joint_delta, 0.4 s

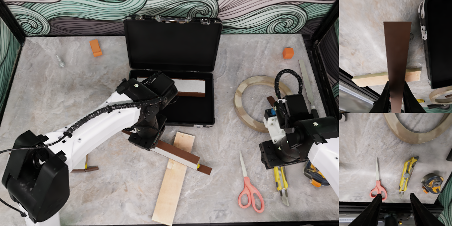R joints 8 76 55 -63 4 -3, 228 -283 111, 12 -6 -99, 18 -98 8, 55. L joints -39 112 91 -67 5 -103, 279 56 96, -4 -8 -100, 90 -44 0, 22. Camera -1 7 840, 45 0 -89, 0 -100 0

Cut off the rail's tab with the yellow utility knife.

R406627560415466522499 L500500500500500500478
